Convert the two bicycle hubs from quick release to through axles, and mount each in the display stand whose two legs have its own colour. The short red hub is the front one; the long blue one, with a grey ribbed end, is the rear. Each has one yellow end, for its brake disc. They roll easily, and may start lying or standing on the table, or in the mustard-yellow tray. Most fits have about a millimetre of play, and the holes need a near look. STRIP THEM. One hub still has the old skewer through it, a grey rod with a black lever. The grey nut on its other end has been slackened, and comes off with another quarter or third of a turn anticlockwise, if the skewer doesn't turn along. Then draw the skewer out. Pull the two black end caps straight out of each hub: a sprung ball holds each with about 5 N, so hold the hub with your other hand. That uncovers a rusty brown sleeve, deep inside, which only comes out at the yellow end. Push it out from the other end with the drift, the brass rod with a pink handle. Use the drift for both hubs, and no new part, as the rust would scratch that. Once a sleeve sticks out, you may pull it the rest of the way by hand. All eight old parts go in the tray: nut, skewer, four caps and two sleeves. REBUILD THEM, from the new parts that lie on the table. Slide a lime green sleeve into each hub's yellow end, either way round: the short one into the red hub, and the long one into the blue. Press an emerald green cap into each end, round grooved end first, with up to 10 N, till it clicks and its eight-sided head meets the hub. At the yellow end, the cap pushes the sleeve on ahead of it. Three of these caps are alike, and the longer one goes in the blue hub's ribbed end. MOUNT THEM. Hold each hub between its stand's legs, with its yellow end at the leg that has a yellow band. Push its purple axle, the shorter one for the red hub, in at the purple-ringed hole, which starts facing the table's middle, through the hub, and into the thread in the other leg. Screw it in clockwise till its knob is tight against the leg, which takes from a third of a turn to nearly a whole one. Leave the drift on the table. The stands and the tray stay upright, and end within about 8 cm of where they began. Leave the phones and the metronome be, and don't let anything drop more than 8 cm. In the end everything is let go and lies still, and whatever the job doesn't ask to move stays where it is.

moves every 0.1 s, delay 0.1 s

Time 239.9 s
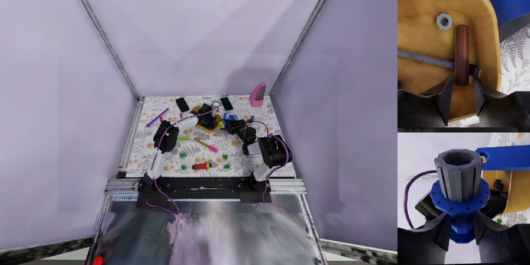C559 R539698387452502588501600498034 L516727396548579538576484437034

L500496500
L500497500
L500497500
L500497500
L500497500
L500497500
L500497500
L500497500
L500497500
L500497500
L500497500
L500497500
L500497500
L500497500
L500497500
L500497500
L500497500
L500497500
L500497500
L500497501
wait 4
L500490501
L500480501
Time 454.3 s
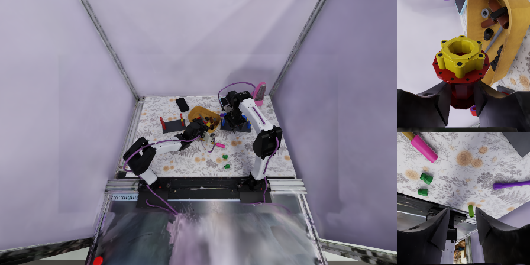C559 R554694365503600500585497552043 L499698386552540575478592467034

R528504469491500495500
R527504471492499495500
R528506469492499495500
R533511461489499494500
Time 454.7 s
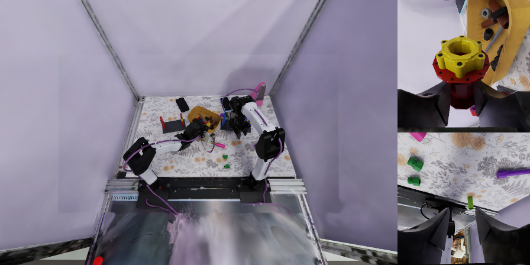C559 R561699357508599490585498552043 L499698386552540575478592467034

R527506470492499496500
R526506472493499496500
R526509471492499496500
R530514463490499494500
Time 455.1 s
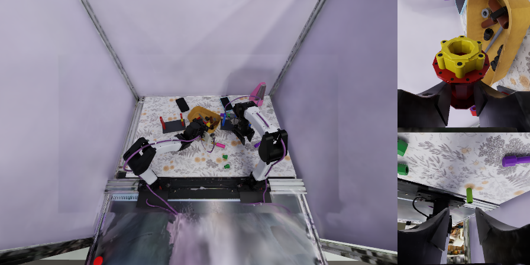C559 R568704349513597481585499553043 L499698386552540575478592467034

R525508471492499495500
R525508472492499495500
R526509472492499495500
R531514464489499494500
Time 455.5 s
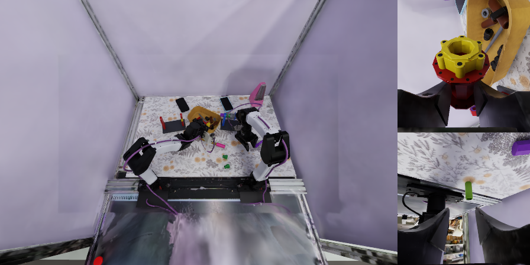C559 R575709341518595473585499553043 L499698386552540575478592467034

R525508471491499495500
R525506472491498495500
R525505472492498496500
R527506467490499495500
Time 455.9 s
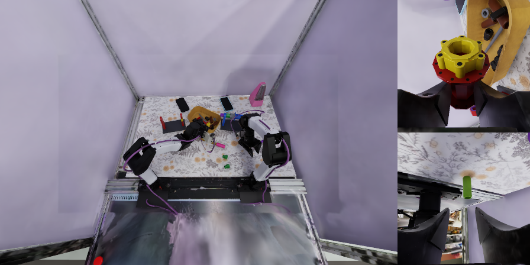C559 R582715333522591465585499553043 L499698386552540575478592467034

R525504469490499495500
R518499479493498496500
R515497481494498497500
R514495481494498497500
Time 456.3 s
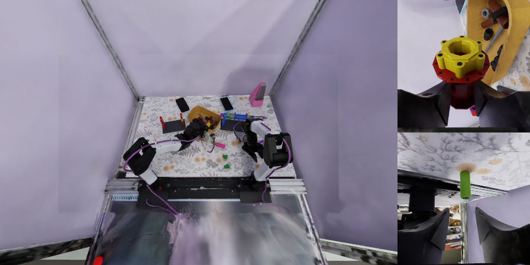C559 R587718327526588459585499553043 L499698386552540575478592467034

R514494479493499498500
R514494480493499498500
R512493482493499498500
R512493482493499498500
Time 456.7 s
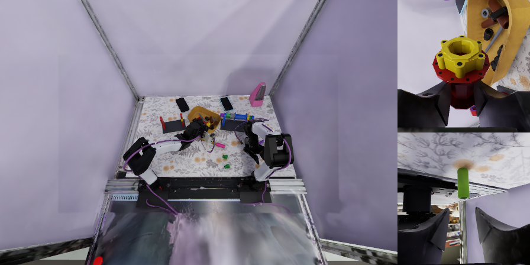C559 R590719324528586457585499553043 L499698386552540575478592467034

R511493482493499498500
R511493481493500498500
R509493483494500498500
R507492486495500499500
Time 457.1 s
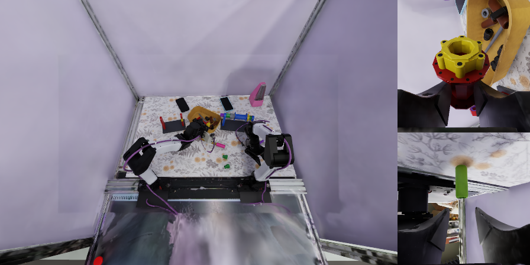C559 R592719322529584455585499553043 L499698386552540575478592467034

R505491488496499499500
R504491488496499499500
R504491488495499500500
R504492488495500500500
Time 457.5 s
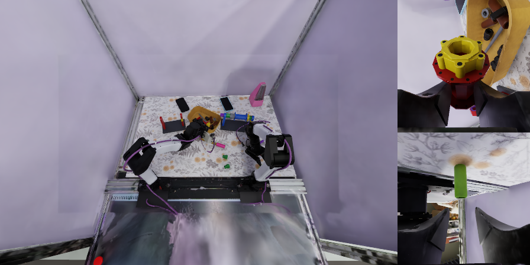C559 R593719322530584455584499554043 L499698386552540575478592467034

R503492489495500500500
R503493490495500500500
R501494492496500500500
R501497495
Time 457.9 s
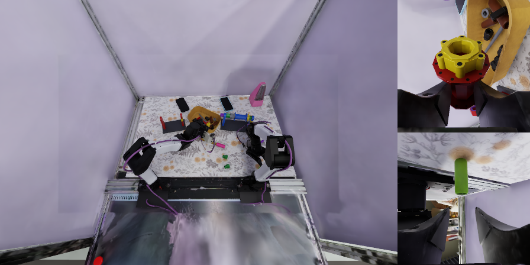C559 R594718320530583453584500554043 L499698386552540575478592467034

R500499498
hold
hold
hold
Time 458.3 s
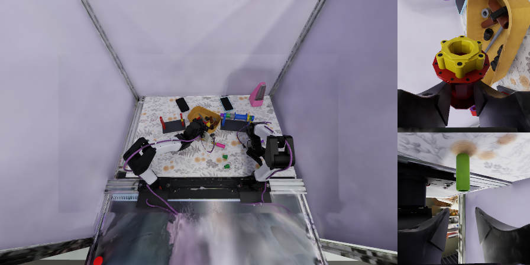C559 R594717319530582451584501554043 L499698386552540575478592467034

R501509501
R502515500
R502516501
R502519503
R501519505
R502520504
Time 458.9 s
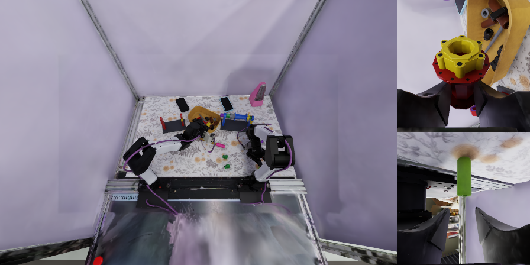C559 R594720317530582450585502553043 L499698386552540575478592467034

R501519504
R501516505
R501515505
R501514505
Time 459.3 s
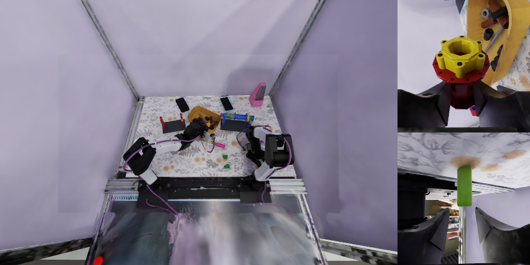C559 R595724317530582451585502553043 L499698386552540575478592467034

R502515504
R501513504
R501511504
R501508504
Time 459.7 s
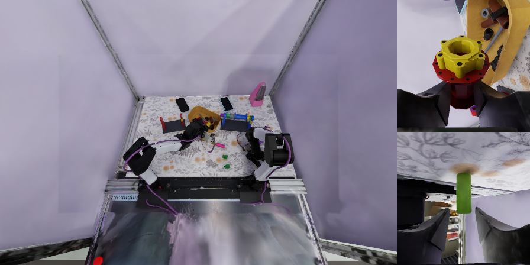C559 R595726316530582451585502553043 L499698386552540575478592467034

R501507504
R500506503
R500506503
R500505503
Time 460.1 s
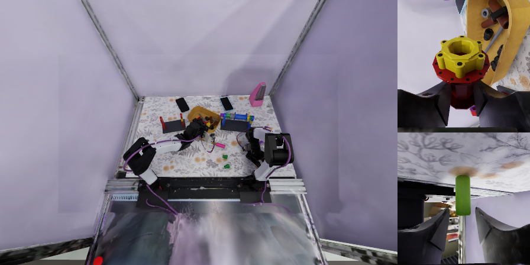C559 R595727317530582451585501553043 L499698386552540575478592467034

R500504502
R500502502
hold
hold
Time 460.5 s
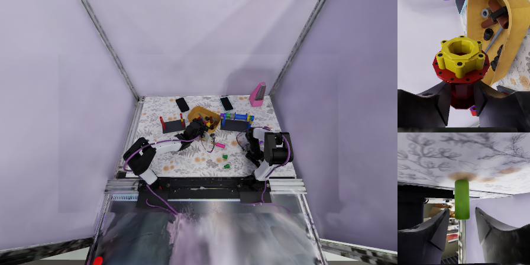C559 R595728318530582452585501553043 L499698386552540575478592467034

hold
R500499500500499500460
R500499500500499500460
R500499500500499500471
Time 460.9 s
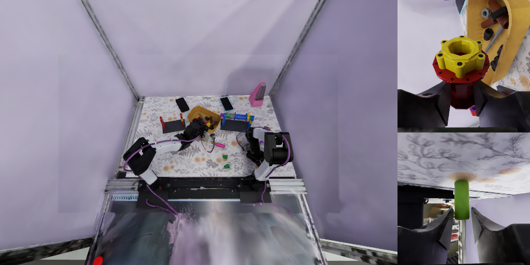C559 R595728318530582452584501553026 L499698386552540575478592467034

R500499500500500500480
R500499500500500499480
R500499500500500499480
hold
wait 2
